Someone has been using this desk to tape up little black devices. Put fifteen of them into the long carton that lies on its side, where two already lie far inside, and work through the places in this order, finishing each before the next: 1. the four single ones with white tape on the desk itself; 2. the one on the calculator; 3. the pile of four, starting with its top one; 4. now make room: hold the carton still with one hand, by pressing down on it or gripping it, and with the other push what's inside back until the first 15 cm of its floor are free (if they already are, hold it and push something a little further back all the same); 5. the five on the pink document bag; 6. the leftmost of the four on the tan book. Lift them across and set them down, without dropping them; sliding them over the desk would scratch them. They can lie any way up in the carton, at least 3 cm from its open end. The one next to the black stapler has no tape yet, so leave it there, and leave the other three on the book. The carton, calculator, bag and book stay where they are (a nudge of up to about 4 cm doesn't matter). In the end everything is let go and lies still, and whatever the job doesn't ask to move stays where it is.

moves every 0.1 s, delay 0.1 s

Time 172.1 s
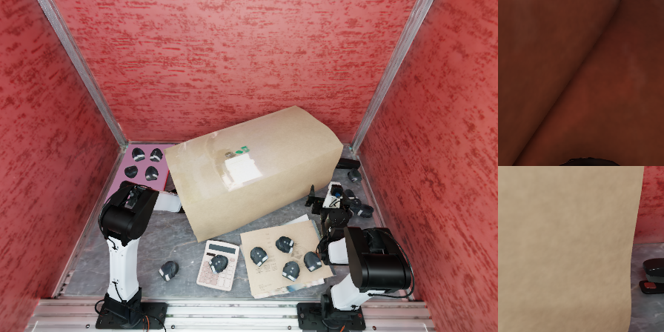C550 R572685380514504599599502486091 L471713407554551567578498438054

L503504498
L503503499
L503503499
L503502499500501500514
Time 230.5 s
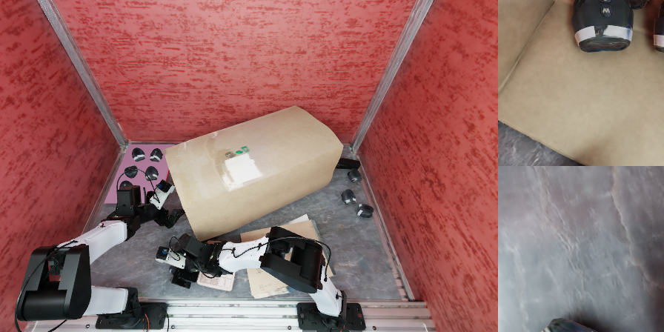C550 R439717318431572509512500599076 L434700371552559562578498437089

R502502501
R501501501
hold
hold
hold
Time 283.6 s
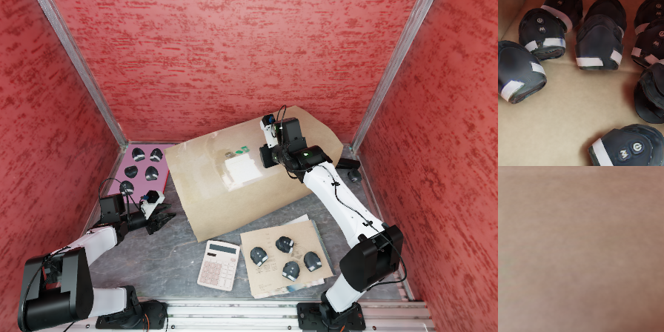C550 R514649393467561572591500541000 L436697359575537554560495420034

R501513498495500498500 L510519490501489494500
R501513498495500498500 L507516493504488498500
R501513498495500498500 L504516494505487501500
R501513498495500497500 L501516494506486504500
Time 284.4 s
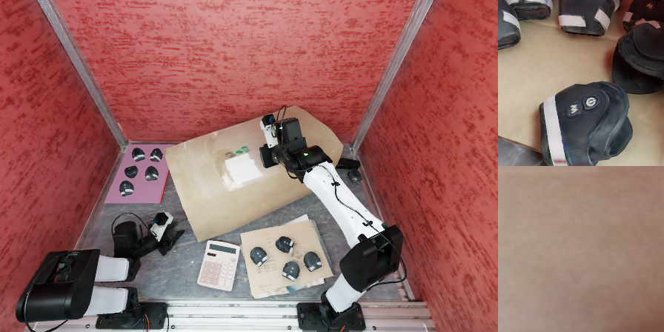C550 R514649393467561572591500541000 L441709351566538564570499429034

R501513498495500498500 L509524497493499505500
R501513497495500498500 L504515498495499503500
R501513497495500497500 L501507501498498502500
R501513498495500497500 L499502503500497502500
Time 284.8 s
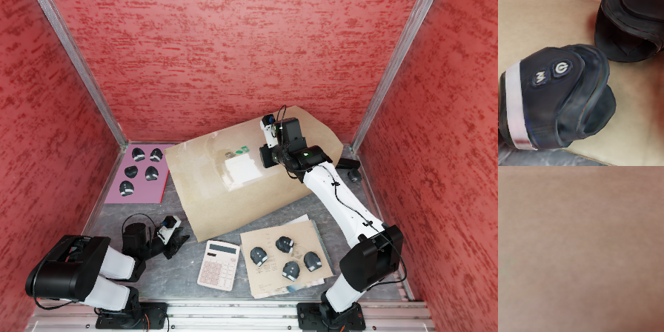C550 R514649393467561572591500541000 L444714350566544561569497428034

R501513498495500498500 L499502501500497502500
R502513498495500498500 L499503500
R501513498495500498500 L499502500
R501513497495500497500 L499502500
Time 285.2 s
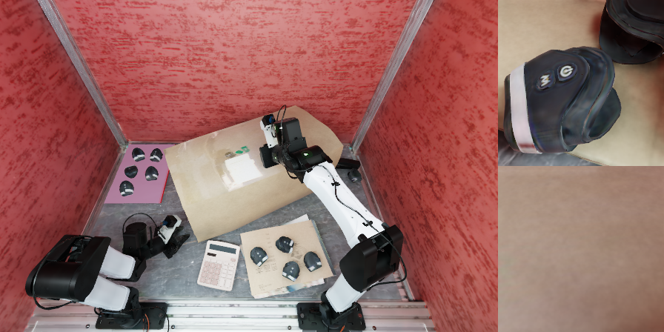C550 R514649393467561572591500541000 L444715351565545562570498429034

R501513497495500497500 L499502499
R501513498495500498500 L499501499
R502513498495500498500 L500502497
R502513498495500498500 L500502497
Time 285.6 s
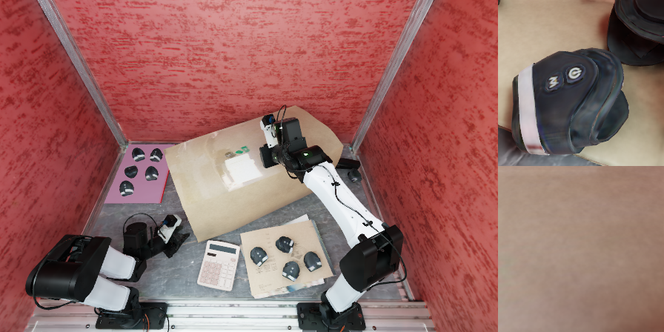C550 R514649393467561572591500541000 L443715351563545563571498430034

R501513497495500498500 L501502498
R501513497495500497500 L500500499
R501513497495500497500
R501513498495500497500
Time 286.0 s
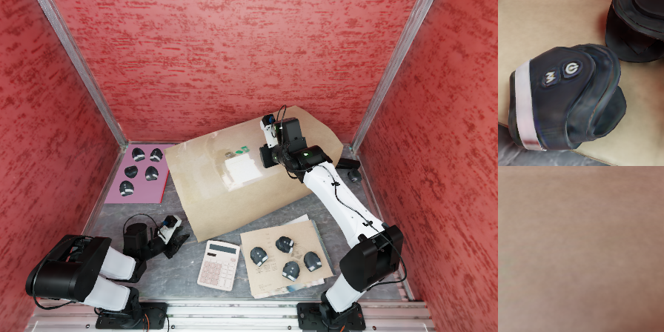C550 R514649393467561572591500541000 L444715351563546563571498430034

R501513498495500498500
R502513498495500498500 L502499508500499500500
R502513498495500498500 L504497516501498499500
R501513497495500498500 L512499524500500500500
R501513497495500497500 L518500530500502500500
R501513497495500497500 L522501531500504500500
R501513498495500497500 L523504529498505500500
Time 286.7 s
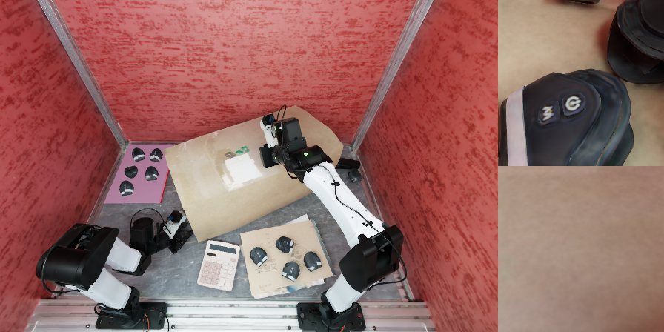C550 R514649393467561572591500541000 L449716357565547560569497427034

R501513498495500498500 L522503529498505500500
R502513498495500498500 L522502530498505501500
R501513498495500498500 L521502530498504501500
R501513497495500498500 L522505529497504501500
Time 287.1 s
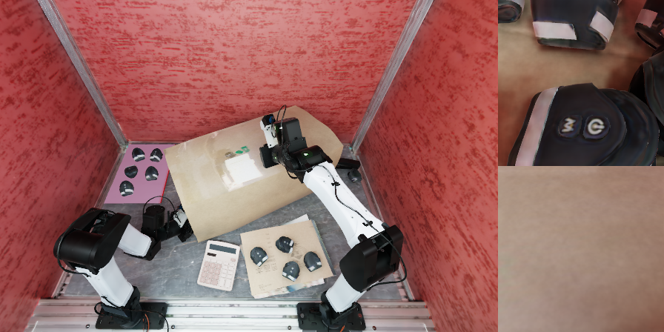C550 R514649393467561572591500541000 L456715367569545557565498424034

R501513497495500497500 L523509525496504501500
R501513498495500497500 L524509524495504501500
R501513498495500498500 L526509522495505501500
R502513498495500498500 L527511522495506502500
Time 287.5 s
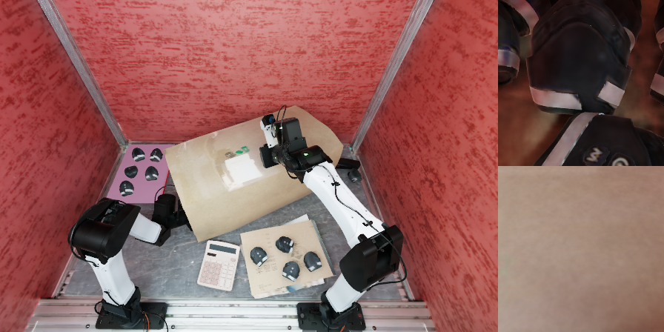C550 R514649393467561572591500541000 L466713378573544553559498419035

R501513498495500498500 L528513519495507503500
R501513497495500497500 L529516516494507503500
R501513497495500497500 L530518514493508503500
R501513498495500498500 L531520512493509504500
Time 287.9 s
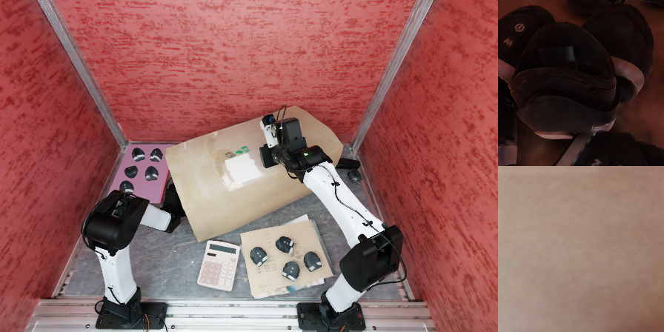C550 R514649393467561572591500541000 L474712385576542549555499416036

R502513498495500498500 L532522511492509504500
R501513498495500498500 L532520511493509504500
R501513497495500497500 L529515510495508503500
R501513497495500497500 L526515509497506503500
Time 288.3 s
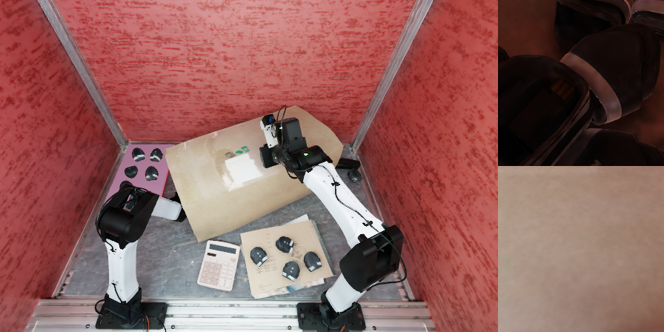C550 R514649393467561572591500541000 L484712392580543542548498412036

R502513498495500498500 L515513504497504502500
R502513498495500498500 L508515500497502502500
R501513498495500498500 L500511494499504501500
R501513497495500497500 L496506490501505500500
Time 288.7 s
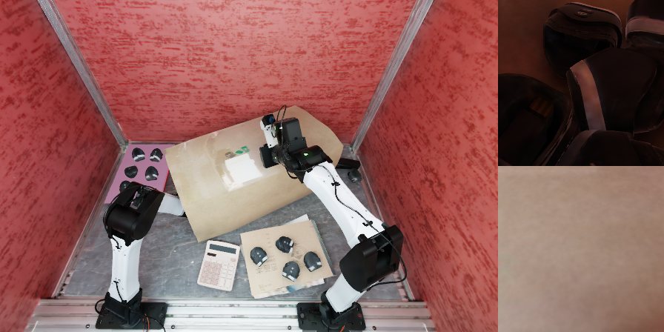C550 R514649393467561572591500541000 L487712393580542541546499411036

R501513497495500497500 L484503482502506499500
R501513497495500498500 L473500475502506497500
R501513498495500498500 L461496467499507498500
R502513498495500498500 L456485468499507497500
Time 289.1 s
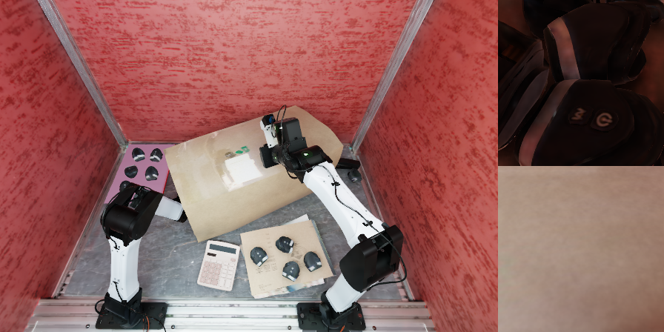C550 R514649393467561572591500541000 L480716385582544538543497410036

R501513498495500497500 L459478470501508498500
R501513498495500497500 L465478471501509499500
R501513497495500497500 L475484472501511499500
R502513498495500498500 L480489472500511500500
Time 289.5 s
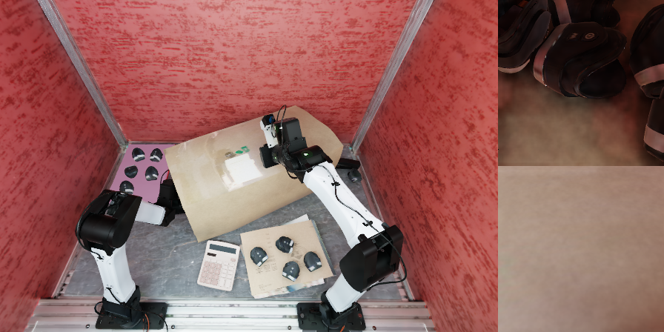C550 R514649393467561572591500541000 L467710379583542535540497408036

R502513498495500498500 L485495473499511500500
R501513498495500498500 L487498473498511501500
R501513497495500497500 L490499474499512500500
R501513497495500497500 L491501474499513500500
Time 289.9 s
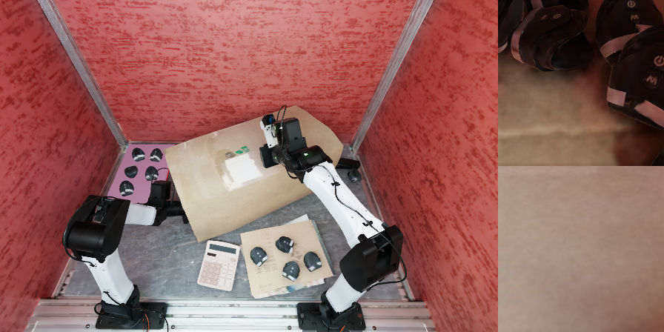C550 R514649393467561572591500541000 L462709373585544528533497405036

R501513498495500498500 L492503472499514500500
R502513498495500498500 L494504471499515499500
R502513498495500498500 L496505473500515498500
R501513497495500497500 L497505476501515498500
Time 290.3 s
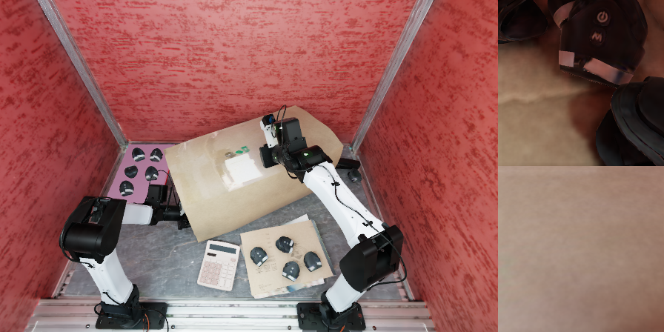C550 R514649393467561572591500541000 L460712365587546517521497402036

R501513497495500497500 L497506486500511498500
R501513497495500497500 L497508493499508498500
R502513498495500498500 L498506496498505498500
R501513498495500498500 L498503497498503497500
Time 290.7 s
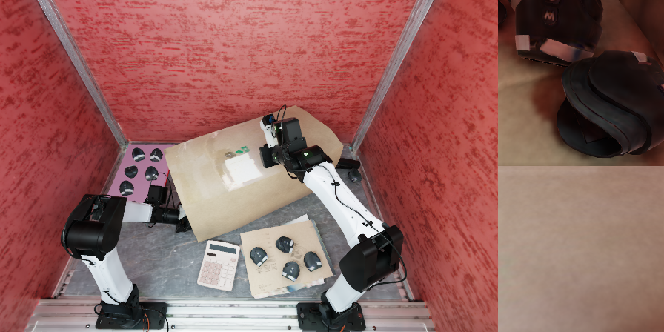C550 R514649393467561572591500541000 L459715363587547511513499401036

R501513498495500498500 L499499498498502497500
R501513497495500498500 L499498499498501497500
R501513498495500497500 L499498499497501497500
R501513498495500497500 L499498499497501497500
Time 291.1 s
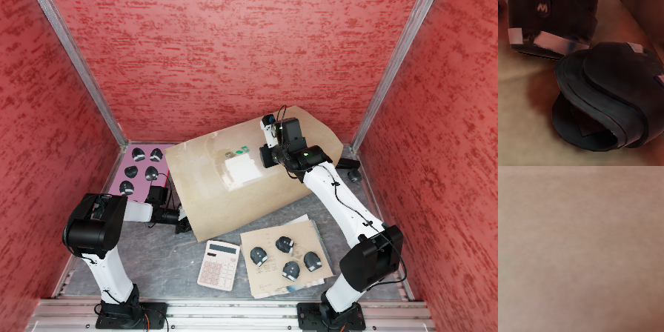C550 R514649393467561572591500541000 L459715362588547511512499401036

R501513498495500498500 L500498499497501497500
R502513498495500498500 L500499498498501498500
R501513498495500498500 L501499498
R501513497495500497500
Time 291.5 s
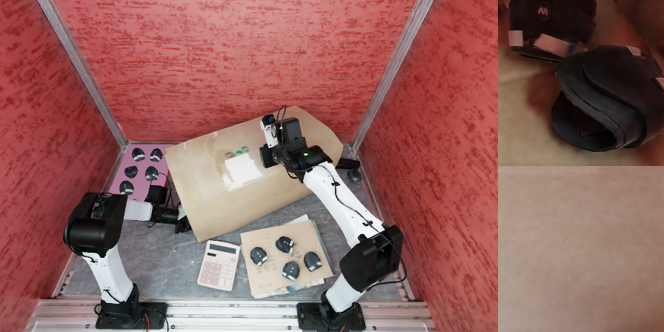C550 R514649393467561572591500541000 L459715362589545509511497401036

R501513497495500497500
R501513498495500497500
R502513498495500498500
R502513498495500498500
R501513498495500498500 L505500502501499500500
R501513497495500497500 L509500505501498500500
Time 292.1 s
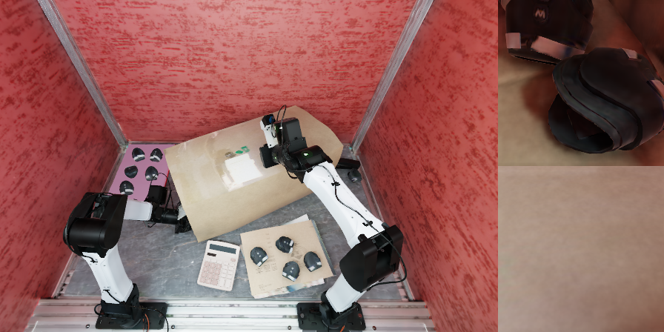C550 R514649393467561572591500541000 L459715362589545509511497401036

R501513497495500497500 L520501502501500500500
R501513498495500497500 L528503496500501501500
R502513498495500498500 L534505496499502502500
R502513498495500498500 L533507500498501503500
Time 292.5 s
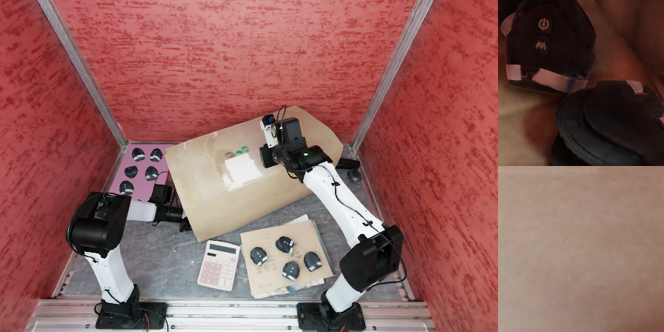C550 R514649393467561572591500541000 L466713362590543507508498400036

R501513498495500498500 L532507509498499503500
R501513497495500497500 L532505516500498503500
R501513497495500497500 L532501523502496503500
R501513498495500498500 L532501523502494503500
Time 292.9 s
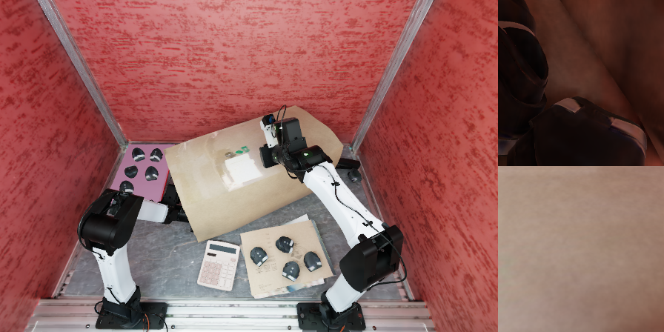C550 R514649393467561572591500541000 L478714364590543503505495400036

R502513498495500498500 L531502523502493503500
R501513498495500498500 L530503523501492503500
R501513497495500497500 L530503526502492503500
R501513497495500497500 L531504527502491503500
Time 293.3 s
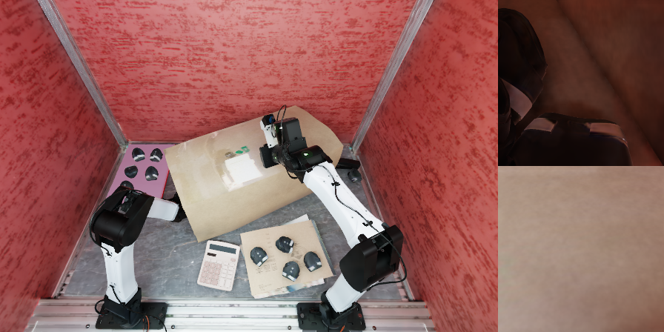C550 R514649393467561572591500541000 L486714367590543503506494400036

R501513498495500498500 L527505521503494503500
R502513498495500498500 L522504517504495503500
R501513498495500498500 L513506514504495503500
R501513497495500497500 L506505513504495503500
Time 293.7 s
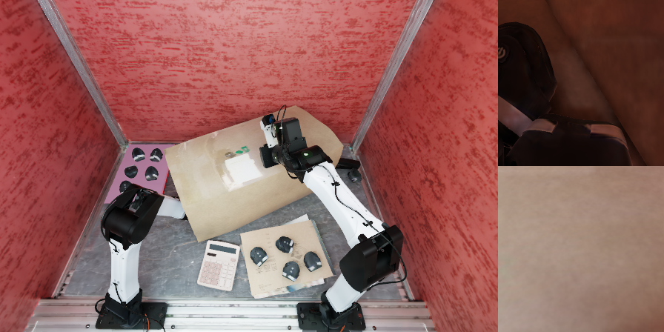C550 R514649392467561572591500541000 L493714369591542501505493400036

R501513498495500497500 L498503508506496502500
R502513498495500498500 L494499503507498501500
R502513498495500498500 L480497495507498499500
R501513498495500498500 L468493484506499498500
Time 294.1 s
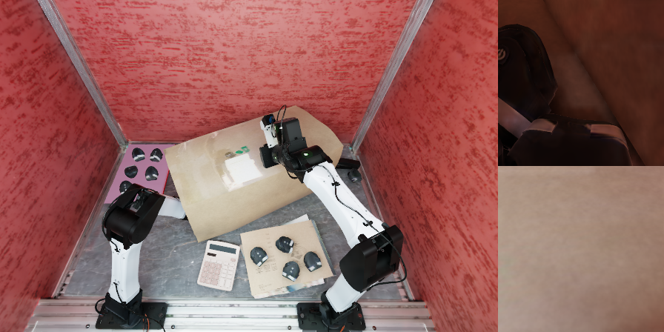C550 R514649392467561572591500541000 L493714369591542502504496400036

R501513497495500497500 L453487490501493497500
R501513497495500497500 L449478501500488497500
R501513498495500497500 L440470526505475499500
R501513498495500498500 L431469542508465502500
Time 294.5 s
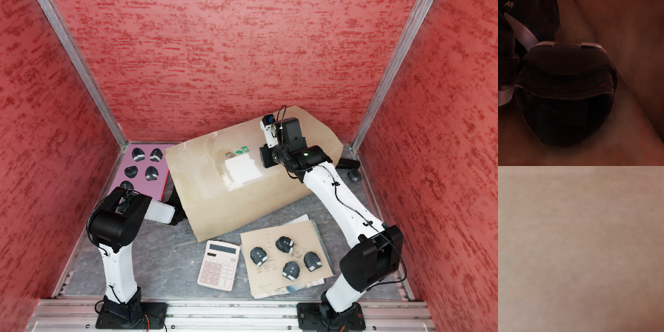C550 R514649392467561572591500541000 L475712368591541512517492402036

R501513498495500498500 L430478550508459504500
R501513498495500498500 L432486556508457506500
R501513498495500498500 L445498550505461505500
R501513498495500498500 L453504545504465503500
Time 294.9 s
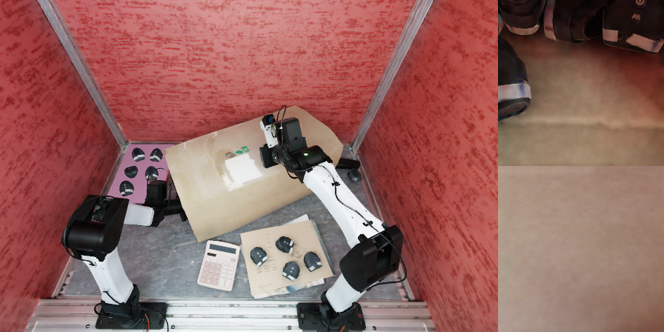C550 R514649392467561572591500541000 L455709382578544546552497415036

R501513498495500497500 L465507536502472502500
R501513498495500497500 L471513528500477501500
R501513498495500497500 L480514518499484501500
R501513498495500498500 L486511513500489501500
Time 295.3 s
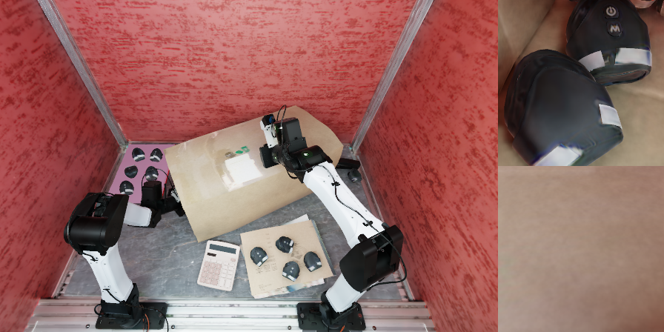C550 R514649393467561572591500541000 L447714389566546559568496427036

R501513498495500498500 L490504510502492501500
R501513498495500498500 L492499509503494501500
R501513498495500497500 L493497508503494501500
R501513498495500497500 L493497508503495501500
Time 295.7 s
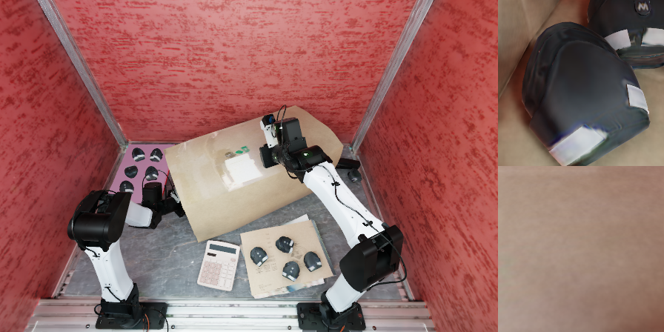C550 R514649393467561572591500541000 L447716389565547560569495428036

R501513498495500498500 L493497508503495501500
R502513498495500498500 L493497508503495501500
R502513498495500498500 L494497507503495501500
R501513497495500498500 L496498505502497501500
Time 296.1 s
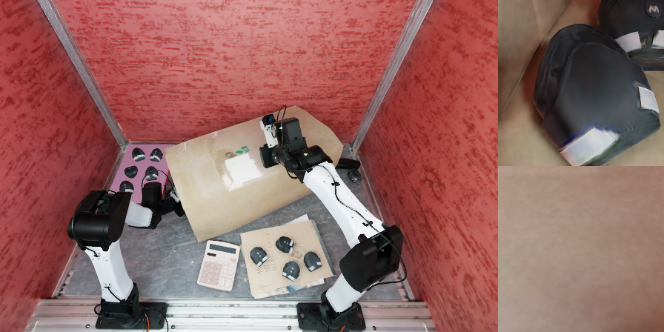C550 R514649393467561572591500541000 L445716391563546562572496430035

R501513497495500497500 L498499502
R501513497495500497500
R502513498495500497500
R502513498495500498500
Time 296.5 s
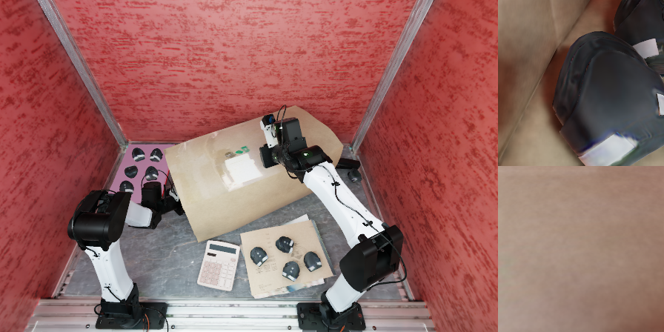C550 R514649393467561572591500541000 L445715392561546564573497432035

R502513498495500498500
R501513497495500498500
R501513497495500497500
R501513497495500497500
R501513498495500498500
R501513498495500498500
R501513498495500498500
R501513497495500497500 L503502503499498500500
R501513498495500497500 L505504507498496500500
R502513498495500498500 L514505513497497500500
R502513498495500498500 L523503518
R501513498495500498500 L532504519498501501500
R501513497495500497500 L500500500500500500500
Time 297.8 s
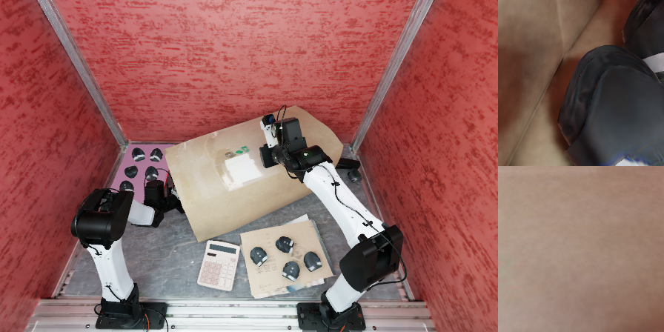C550 R514649393467561572591500541000 L447715395561546565574497433035

R501513497495500497500 L500500500
R501513498495500497500 L493503491
R501513498495500498500 L495500495
R502513498495500498500 L497501496
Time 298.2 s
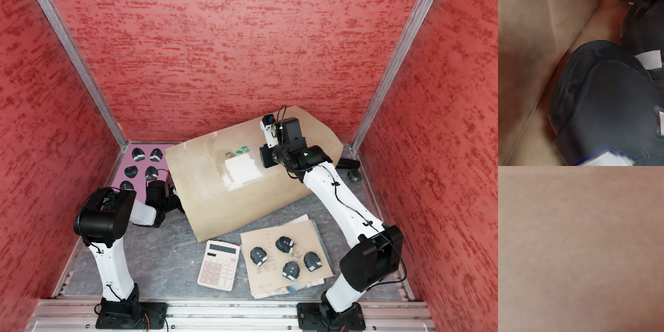C550 R514649393467561572591500541000 L447716394561544565574498432035

R502513498495500498500 L498501497
R501513498495500498500 L498500497
R501513497495500497500 L498496496498501500500
R501513497495500497500 L499492495
R501513498495500497500 L503493499498500500500
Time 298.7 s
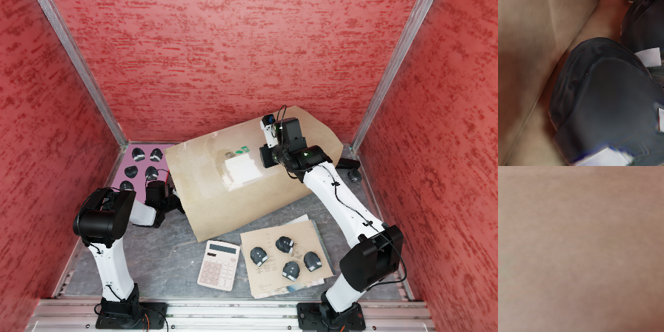C550 R514649393467561572591500541000 L447716394561546565574496433035

R501513498495500498500 L508494503498500500500
R501513498495500498500 L517495509
R501513498495500498500 L523496513499500500500
R501513498495500498500 L532496516499502500500
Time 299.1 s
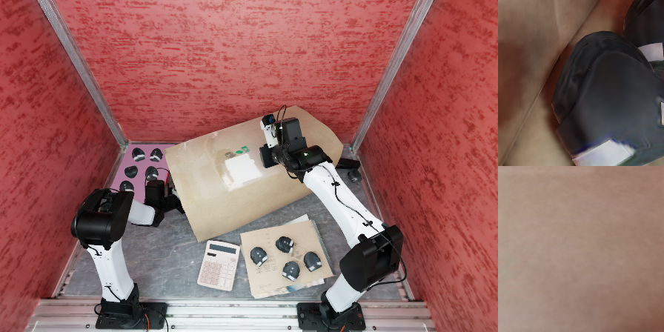C550 R514649393467561572591500541000 L448715394560547564574495433035

R501513498495500498500 L536499517500504500500
R501513498495500497500 L535503518499504500500
R501513498496500497500 L536506517498504500500
R501513498495500497500 L537505516498504500500
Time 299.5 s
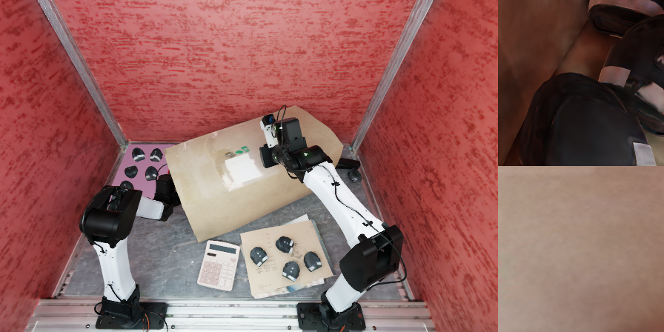C550 R514649393467561572591500541000 L459714400563547562571496430035

R502513498495500498500 L539505515499504500500
R502513498495500498500 L541506513498505500500
R501513498495500498500 L541507513498505500500
R501513497495500497500 L539504512500505500500
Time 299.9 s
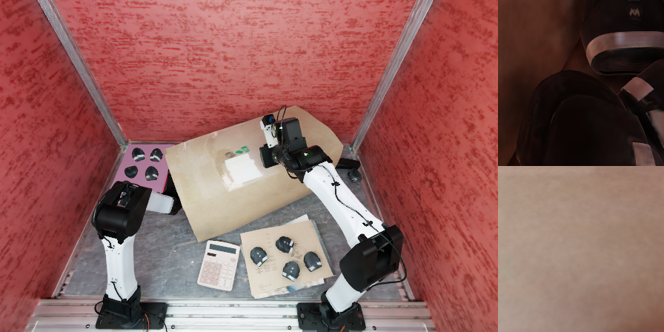C550 R514649393467561572591500541000 L467714405565547560569496428036

R501513497495500497500 L539500511502506499500
R501513497495500497500 L531500507502505499500
R502513498495500498500 L522498504502504499500
R502513498495500498500 L513493497504505497500
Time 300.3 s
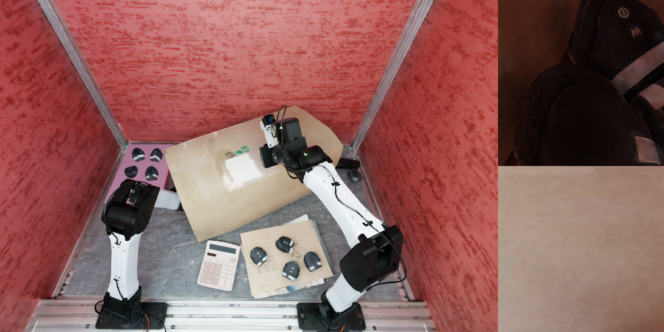C550 R514649392467561572591500541000 L472715407566547559568497426036

R502513498495500498500 L509489493506508496500
R501513497496500497500 L494483484508508495500
R501513497496500497500 L479477477510509493500
R501513497495500498500 L466466463511507493500
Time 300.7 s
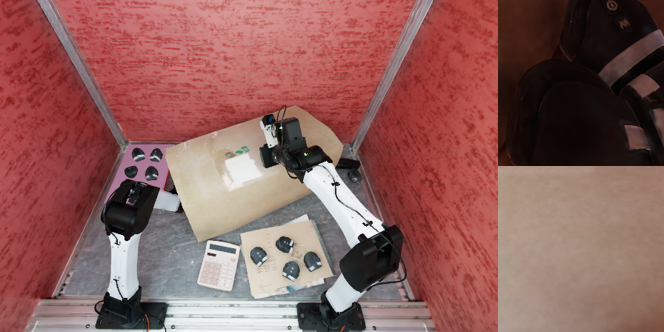C550 R514649392467561572591500541000 L470715402569545557565496424036

R502513498495500498500 L459455458514505492500
R502513498495500498500 L464452445516507492500
R501513498495500497500 L473452437519509492500
R501513497496500497500 L483467438516510494500
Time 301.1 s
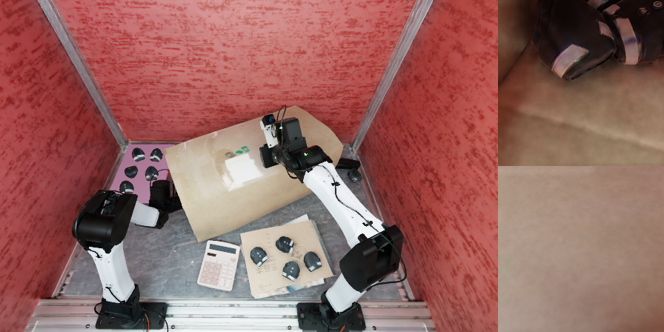C550 R514649392467561572591500541000 L452708381572537559565495424036

R501513498496500497500 L490482444512509495500
R502513498495500498500 L496493463507506497500
R502513498495500498500 L497500476503503498500
R501513498495500498500 L500495491504503499500
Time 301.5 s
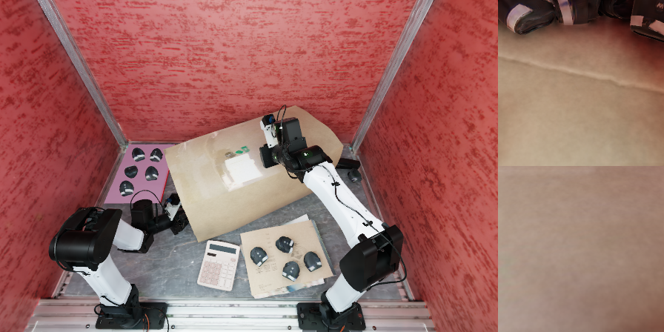C550 R514649392467561572591500541000 L448710367574536557563493422036

R501513497496500498500 L501490499506502499500
R501513498496500497500 L503487503507503499500
R501513498495500497500 L504487503507503499500
R501513498495500498500 L504488503506503499500
